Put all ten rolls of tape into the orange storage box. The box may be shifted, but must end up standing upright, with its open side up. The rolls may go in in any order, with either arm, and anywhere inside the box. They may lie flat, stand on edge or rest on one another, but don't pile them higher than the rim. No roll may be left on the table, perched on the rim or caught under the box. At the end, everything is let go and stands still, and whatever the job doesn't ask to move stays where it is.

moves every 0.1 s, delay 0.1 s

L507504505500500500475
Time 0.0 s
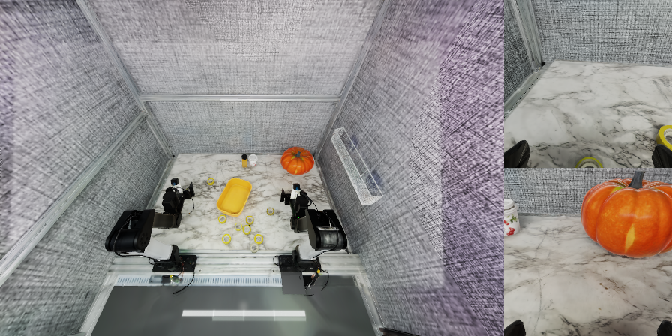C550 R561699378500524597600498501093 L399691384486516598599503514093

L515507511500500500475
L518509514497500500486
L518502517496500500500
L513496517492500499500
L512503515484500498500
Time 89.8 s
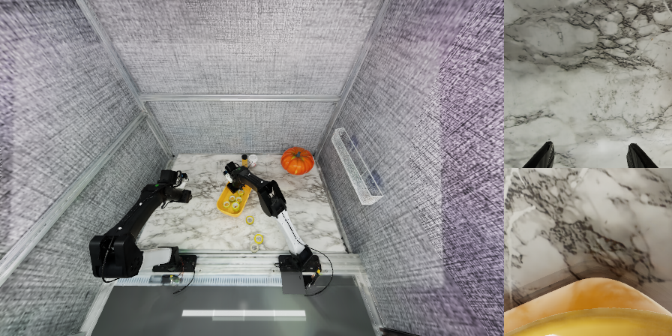C550 R473721392479595522572500569048 L410691361505591542599500487056

R498492501
R498492502
R498492502
R498492501502500501514
R499494501502500501509
R500495500501500501506
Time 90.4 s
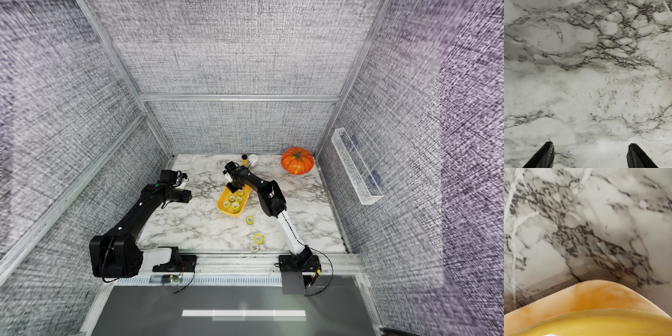C550 R472720392478595522572500569054 L410691361505591542599500487056

R500495499
R501496498
R501496498
R501498499
R500476499502500501500
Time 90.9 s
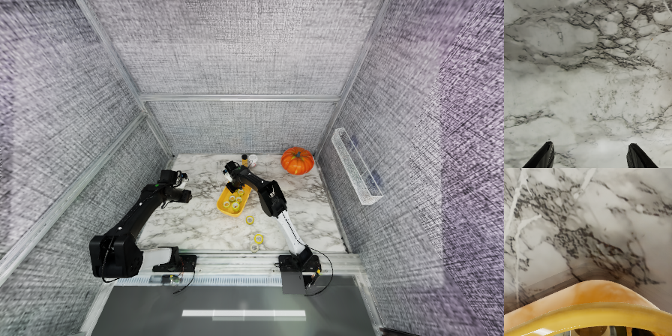C550 R472719392478595523572500569057 L410691361505591542599500487056

R500455498504500503500
R505440490504500503500
R509431484504501503500
R517444470
R524464456498501498500
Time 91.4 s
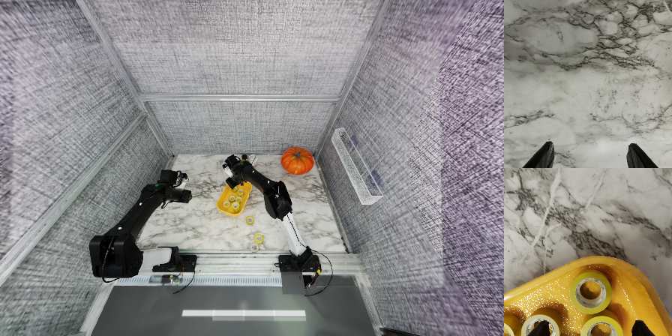C550 R474700391473592529572499569057 L410691361505591542599500487056

R529488444494501495500
R528499442494501495500
R529505441495502495500
R529504443496502496500
R525506449498502498500
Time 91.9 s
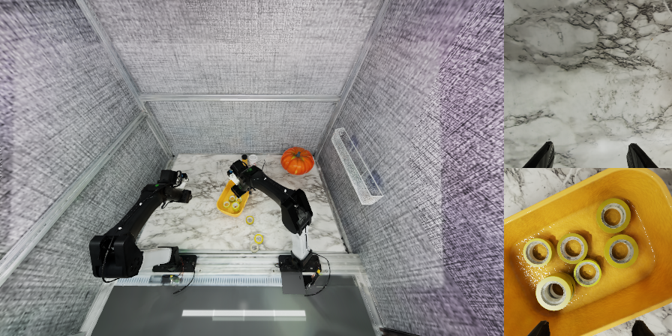C550 R485692367475594524571501570057 L410691361505591542599500487056

R523510453499503498500
R521518459500503498500
R519522464500503498500
R515527472501504499500
R512529478502504499500
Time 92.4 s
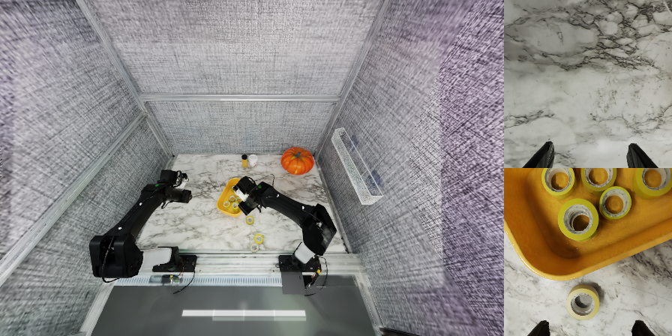C550 R495696346477595521570501571057 L410691361505591542599500487056

R508532485502504500500
R505533489502503500500
R502529496502503500500
R500524499502503500500
R497514503503503501500
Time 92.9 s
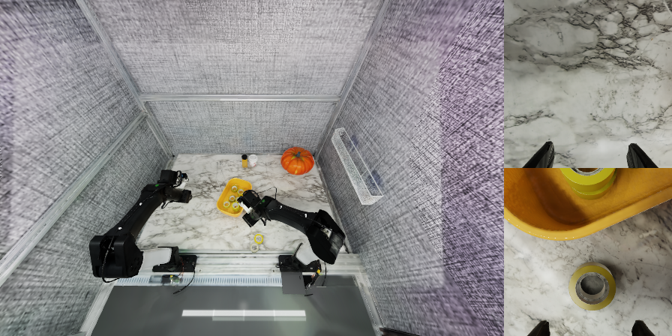C550 R500708337478595521571501571057 L410691361505591542599500487056

R497508504502503500500
R498504504502502500500
R499504504
R501504503
R502505502500502498500
